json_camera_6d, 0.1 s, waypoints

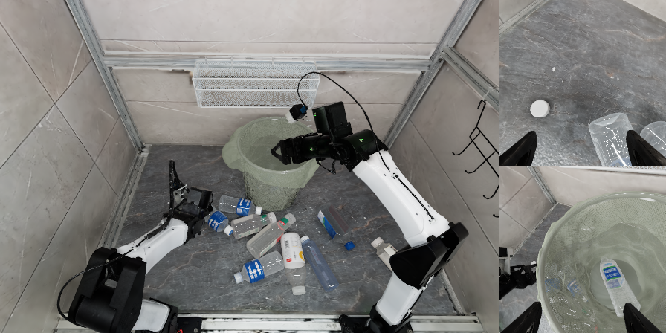R 104 -51 752, -58 -1 82, 79 -25 56, 78. L -214 144 891, -32 -5 95, 85 -46 26, 84. Camera 874, 1 -65 -76
{"right": {"position": [0.104, -0.051, 0.752], "rotation": [-0.198, -0.969, -0.149, 0.792, -0.248, 0.557], "gripper": 0.078}, "left": {"position": [-0.214, 0.144, 0.891], "rotation": [-0.423, -0.886, -0.192, 0.847, -0.461, 0.263], "gripper": 0.084}}

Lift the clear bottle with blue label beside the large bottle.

{"right": {"position": [0.112, -0.039, 0.722], "rotation": [-0.171, -0.971, -0.167, 0.778, -0.237, 0.582], "gripper": 0.079}, "left": {"position": [-0.203, 0.146, 0.880], "rotation": [-0.497, -0.849, -0.181, 0.802, -0.529, 0.277], "gripper": 0.085}}
